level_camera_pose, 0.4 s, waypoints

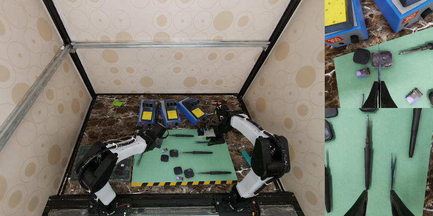R 272 806 419, -33 94 -4, -5 3 100, 35. L -39 829 449, 5 82 58, 96 12 -25, 3. Camera 898, 1 77 63, 100 -1 0
R568702355467594496495503600035 L490707362505582558596512475003

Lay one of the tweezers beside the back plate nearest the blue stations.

R571706365500600501498499600035 L472712368481575563598512516000
